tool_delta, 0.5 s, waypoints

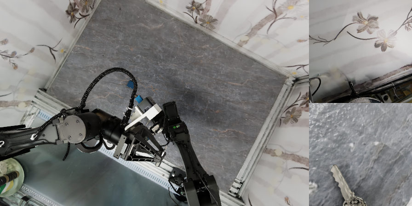R 0 894 -42, -55 83 9, -50 -41 77, 1. L 13 411 -102, 88 -18 -44, -29 -94 -19, 31. Camera 920, 1 100 5, 100 -1 0

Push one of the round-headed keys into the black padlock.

R497507501504455496499 L500500500500500500488
